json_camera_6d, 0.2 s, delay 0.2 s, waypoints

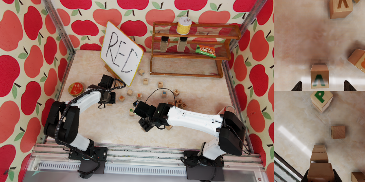R 49 165 877, -19 28 94, 75 -57 33, 30. L -171 53 1012, 2 19 98, 100 0 -2, 55. Camera 955, -1 -51 -86
{"right": {"position": [0.049, 0.165, 0.877], "rotation": [-0.628, -0.771, 0.105, 0.754, -0.570, 0.326], "gripper": 0.030}, "left": {"position": [-0.171, 0.053, 1.012], "rotation": [0.003, -0.982, 0.188, 1.000, 0.000, -0.018], "gripper": 0.055}}

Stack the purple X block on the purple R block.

{"right": {"position": [0.046, 0.162, 0.871], "rotation": [-0.627, -0.776, 0.076, 0.750, -0.574, 0.330], "gripper": 0.016}, "left": {"position": [-0.171, 0.053, 1.012], "rotation": [0.008, -0.982, 0.186, 1.000, 0.005, -0.018], "gripper": 0.055}}
